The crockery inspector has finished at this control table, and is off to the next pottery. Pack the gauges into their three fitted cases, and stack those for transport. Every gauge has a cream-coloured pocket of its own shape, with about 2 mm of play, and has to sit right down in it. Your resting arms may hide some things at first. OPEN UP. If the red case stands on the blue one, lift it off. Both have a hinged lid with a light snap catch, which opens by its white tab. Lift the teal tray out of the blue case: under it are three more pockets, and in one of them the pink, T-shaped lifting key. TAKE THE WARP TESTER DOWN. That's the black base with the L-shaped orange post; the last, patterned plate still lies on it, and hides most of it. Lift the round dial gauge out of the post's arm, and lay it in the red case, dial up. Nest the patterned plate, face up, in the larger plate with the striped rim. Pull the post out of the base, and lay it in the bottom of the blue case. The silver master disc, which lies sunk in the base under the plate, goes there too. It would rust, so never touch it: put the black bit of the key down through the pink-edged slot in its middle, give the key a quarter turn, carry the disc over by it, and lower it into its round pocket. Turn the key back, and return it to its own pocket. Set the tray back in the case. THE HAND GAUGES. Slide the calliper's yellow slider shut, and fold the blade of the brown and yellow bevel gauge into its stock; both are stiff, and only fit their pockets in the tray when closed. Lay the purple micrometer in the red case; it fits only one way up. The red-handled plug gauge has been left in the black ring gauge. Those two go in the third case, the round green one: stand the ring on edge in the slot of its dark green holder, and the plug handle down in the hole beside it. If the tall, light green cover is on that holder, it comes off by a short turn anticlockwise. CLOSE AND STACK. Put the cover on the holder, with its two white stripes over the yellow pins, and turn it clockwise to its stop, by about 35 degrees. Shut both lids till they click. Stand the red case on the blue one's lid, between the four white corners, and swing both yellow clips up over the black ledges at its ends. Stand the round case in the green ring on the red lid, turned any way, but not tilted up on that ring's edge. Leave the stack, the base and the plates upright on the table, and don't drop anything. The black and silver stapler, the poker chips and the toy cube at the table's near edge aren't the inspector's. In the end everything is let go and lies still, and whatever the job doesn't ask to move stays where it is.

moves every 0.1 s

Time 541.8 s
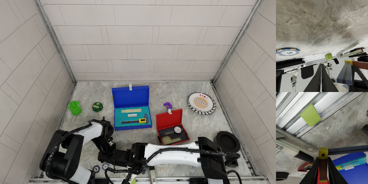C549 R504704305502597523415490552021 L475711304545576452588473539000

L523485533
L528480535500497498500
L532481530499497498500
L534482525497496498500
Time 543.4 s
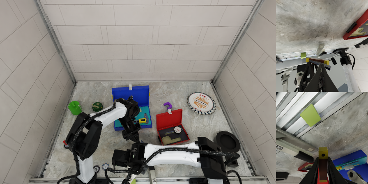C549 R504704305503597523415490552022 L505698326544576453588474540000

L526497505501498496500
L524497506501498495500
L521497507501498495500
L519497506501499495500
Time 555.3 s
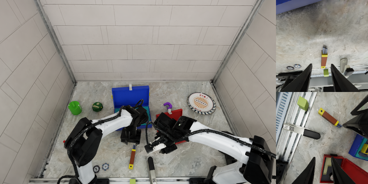C549 R530693319470595497461490592038 L495708329501598482599497487047

R528489519504527506500 L509515481496504505500
R528490518504527506500 L502508489498501504500
R528490519504527506500 L497502495499499503500
R528491519504527505500 L495501497
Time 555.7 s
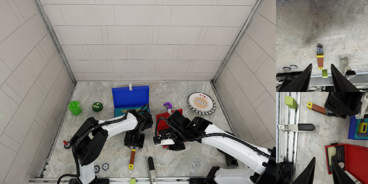C549 R541691323466594507488489599038 L498711325498598480599499484047

R528491519504527505500 L495501497
R530492518504526505500 L495501498
R531493518503526504500 L495501497
R531493517503526504500 L495501498
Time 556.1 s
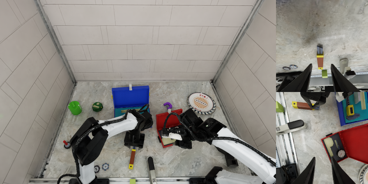C549 R550688327465592517516488598038 L497711325498598480599499485047

R531493517503526504500 L495501498
R532493516503526504500 L495500498
R532492516503526504500 L496500498
R532492516502526503500 L497500498
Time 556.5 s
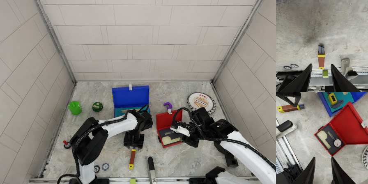C549 R561686331467591527542489590038 L496711325496598480599501485047

R529493516502525503500 L499500499
R526493514503522503500
R522493513504518502500
R514494510504512501500
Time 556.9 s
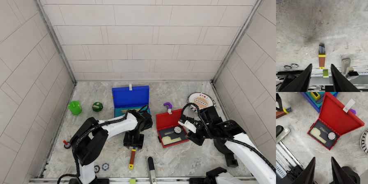C549 R568684334471590532561491578038 L496711325496598480599501485047

R511495510504510501500
R510495511504508500500
R511493512505509500500
R511493511505508500500
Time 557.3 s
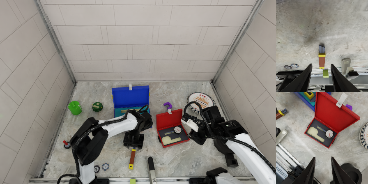C549 R571684334473590533567493573038 L496711325496598480599501485047

R510491512506507500500
R510490512506507500500
R510489512507507501500
R507490512507505500500
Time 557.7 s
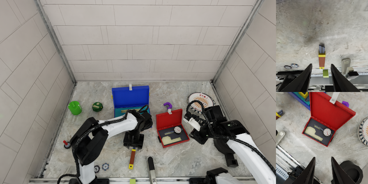C549 R574684335475590535572493569038 L496711325496598480599501485047

R504490511507503500500
R501491510507502500500
R501491510507502500500
R501491510507501500500
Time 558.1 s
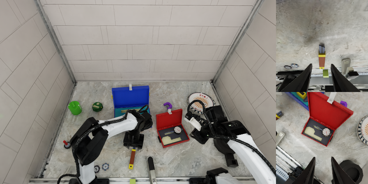C549 R575684335475590535573493568038 L496711325496598480599501485047

R501491510506501500500
R501492510506501500500
R500492509505500500500
R500493508505500500500
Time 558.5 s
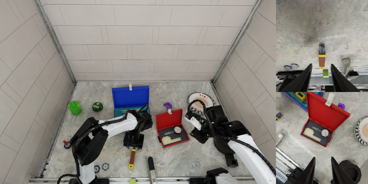C549 R575683337476589538573491567038 L496711325496598480599501485047

R500494506503500500500
R500496503
R500498502
hold
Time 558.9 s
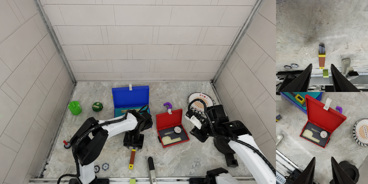C549 R575682338476588541574490567038 L496711325496598480599501485047

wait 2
L502507501501500499500
L504513501502500498500
L505517501502500497500
L504514501502499498500
L504511500
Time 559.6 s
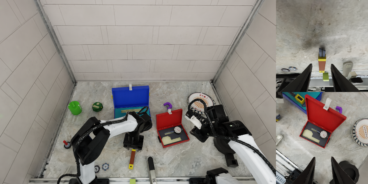C549 R575682338476588541574489567038 L496715324496598480599501485047

L503509499501500498500
L501510497
L501510496500501500500
L501510495
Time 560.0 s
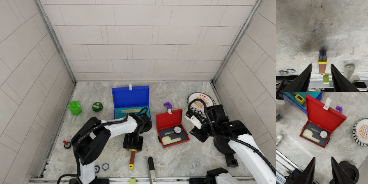C549 R575682338476588540574490567038 L496717324496598480599501486047

L501510495499501500500
L501508496
L502505497
L503503498
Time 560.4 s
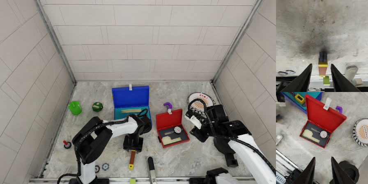C549 R575682338476588540574490567038 L495719323495598479599502485047

L502502498
L502502498
L502502498
L502501498
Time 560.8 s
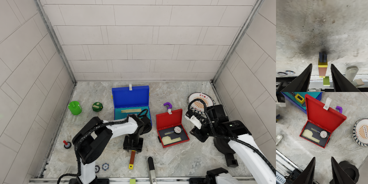C549 R575682338476588540574490567038 L495720323495598479599501485047

L502501498
hold
hold
hold
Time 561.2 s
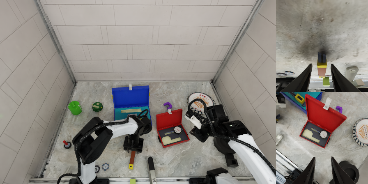C549 R575682338476588540574490567038 L496720323496598479599501485047

hold
L500499500500500500464
L500499500500500500464
L500499500500500500481
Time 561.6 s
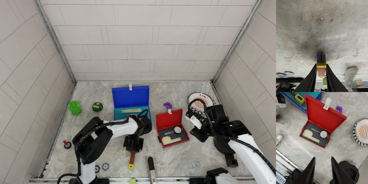C549 R575682338476588540574490567038 L496720323496598479599501485022

L500499500500500500491
L500499500500500500491
L500499500500500500491
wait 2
L498491499
L496482497499500502490
L496475497
L498469499
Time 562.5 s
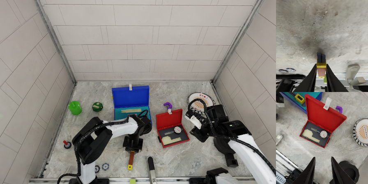C549 R575682338476588540574490567038 L495718321494597477599503485021

L500467508501492499490
L499468514501483499490
L497471522501476500490
L495472528501471500490
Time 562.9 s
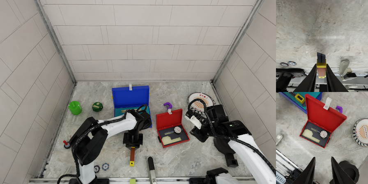C549 R575682338476588540574490567038 L495711325497597478600502499021

L495474533501470500490
L495477534500470499490
L495482534500470500490
L494487533498470501490
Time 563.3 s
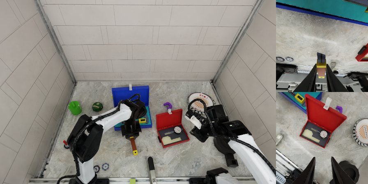C549 R575682338476588540574490567038 L494704337505598481596500528021

L494490532498471501490
L494490533498471500490
L494490533499471500490
L494490534499471500490
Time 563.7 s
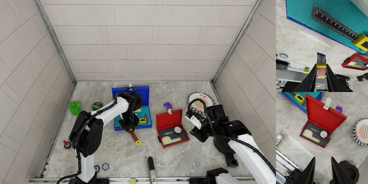C549 R575682338476588540574490567038 L493702347510598483584501554021

L494491535499471500490
L494492535498471500490
L494493535498471500490
L494493535498471500490
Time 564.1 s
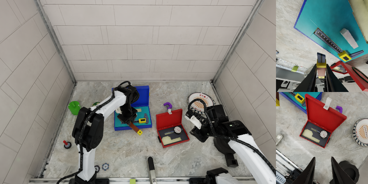C549 R575682338476588540574490567038 L491700358514598486566501575021

L493494535499471500490
L493494535499470499490
L492495535499470499490
L492496536499470499490
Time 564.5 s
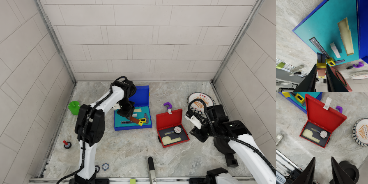C549 R575682338476588540574490567038 L490699368518598491543501591021

L492497537499470499490
L492498537499470499490
L492500537499470499490
L492502536500471499490
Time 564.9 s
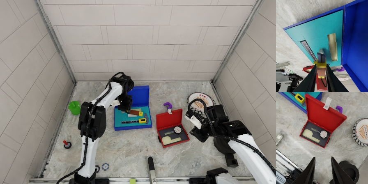C549 R575682338476588540574490567038 L488699379520598496516501599022

L494502526500478500490
L494505523501481500490
L495506523502483499490
L495507526504484499490
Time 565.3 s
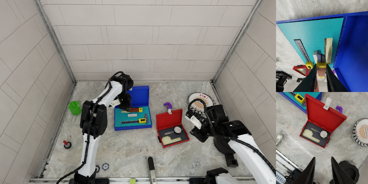C549 R575682338476588540574490567038 L488702383521598498498503600022

L494505525504487499490
L495505521505493500490
L496505517505497500490
L496506515504499500490
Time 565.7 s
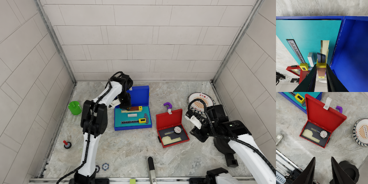C549 R575682338476588540574490567038 L488703387521598501492501600022

L495508511503499500490
L494511508
L494512506501500501490
L493511505
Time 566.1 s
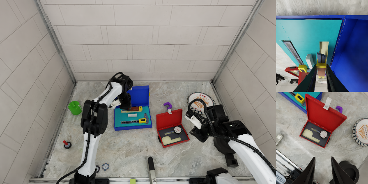C549 R575682338476588540574490567038 L488705387521598501492501600022

L494508506
L494507506
L494506506
L494505506
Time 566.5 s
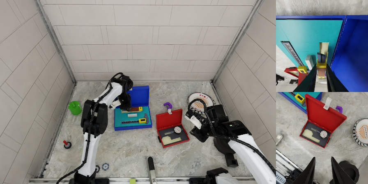C549 R575682338476588540574490567038 L488706387521598501492501600022

L493505506
L493505506
L494504505
L496504504
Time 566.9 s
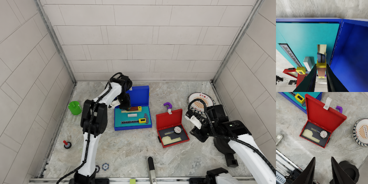C549 R575682338476588540574490567038 L487707388521598502491500600022

L498502502
L500501500
hold
hold
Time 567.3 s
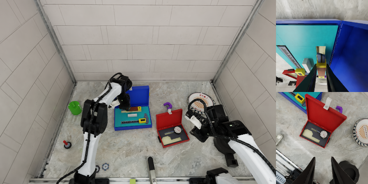C549 R575682338476588540574490567038 L486708389520598502492500600022

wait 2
L500502499
L500505499
L500506498499500499490
L501503500
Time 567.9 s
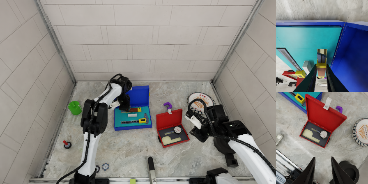C549 R575682338476588540574490567038 L486709388520598501492501600022

hold
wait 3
L501502501
L502505502501500499490
L502507501
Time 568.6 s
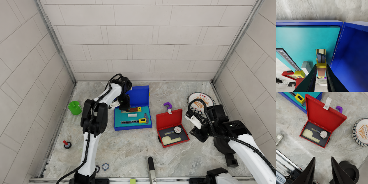C549 R575682338476588540574490567038 L486710388521598502492500600022

L501509499499500499490
L501506499
L501503500
L501502499
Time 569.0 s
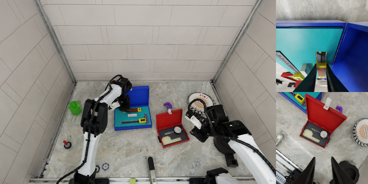C549 R575682338476588540574490567038 L486711388521598501492500600022

L501502499
L501502499
L501502499
L501501499
L501502499
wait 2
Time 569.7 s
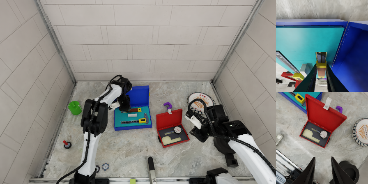C549 R575682338476588540574490567038 L486712388521598501492501600022

hold
R497498514499502500490 L500501499500500501514
R495497529498503499490 L500501499500500501509
R494495534499504499495 L500500499500500501506
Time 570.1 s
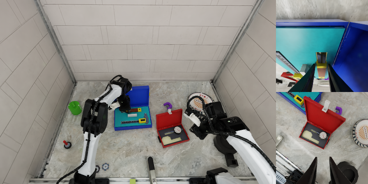C549 R574681342476590538574491567029 L486712388521598501492501600031

R493495540499505499500 L498494498
R494494541499506499500 L497488496499500501500
R492491547499507498500 L495482495498500502500
R492496548498507498500 L495473497499500502500
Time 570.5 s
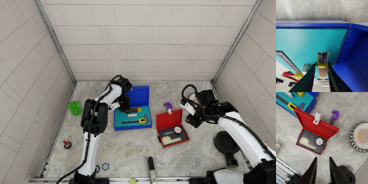C549 R571681355478592534576494564029 L486711387521598499492502600031

R493499546497507497500 L496464501501500501500
R493501544496506497500 L496460504503499500500
R493505543496506497500 L496470502
R493509540495506497500 L496479500
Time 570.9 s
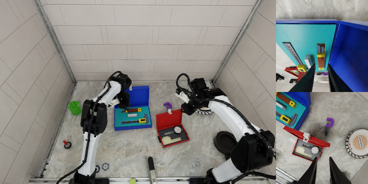C549 R568681371480593532579496561029 L486704388521598500491502600031

R494513538494506496500 L497484499
R496510525495505496500 L497485500
R496514523496505496500 L498485502
R496518523496505496500 L498485503503500500500
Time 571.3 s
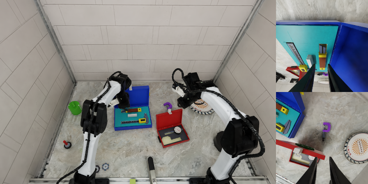C549 R566684382483594529581497558029 L486704387521598499491503600031

R494523532495505497500 L498486503503500500500
R496521524496505497500 L498489502
R497524521495505497500 L499492501
R497525521496505496500 L499493500
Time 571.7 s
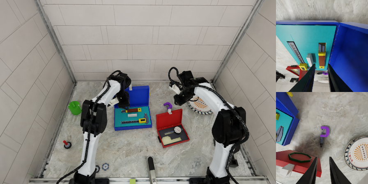C549 R564691391484596525583499555029 L485702388521598500491502600031

R495529529496505496500 L500493501
R497527520496505496500 L500494501
R497529516496504496500 L500496501
R498525513496504497500
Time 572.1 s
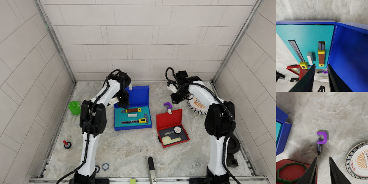C549 R563699398486597522585500553029 L485700388521598502491500600031

R497523515497504497500
R498522511497503497500
R499521506497503497500
R499517505497502497500
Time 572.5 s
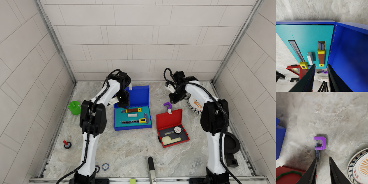C549 R562705402487597520586501551029 L485700388521598502491500600031

R499515506498502497500
R499514505498502497500
R500514502498502497500
R500514502498502496500
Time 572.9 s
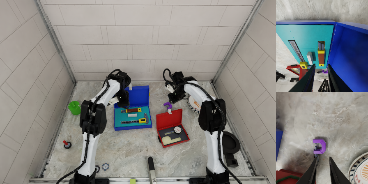C549 R562708404487597519586502551029 L485700388521598502491500600031

R500513503498502496500
R499512503498502497500
R499511500498501497500
R500509498498501497500
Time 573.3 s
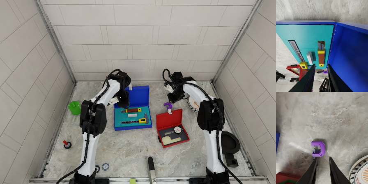C549 R562710406488597519587501550029 L485700388521598502491500600031

R500507497498501497500
R500507497498501497500
R500507497498501497500
R500507497498501497500
R500506497498501497500
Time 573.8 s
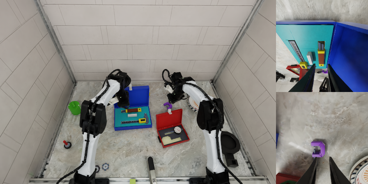C549 R561711406489598518587501550029 L485700388521598502491500600031

R500504497
R501501499
hold
hold
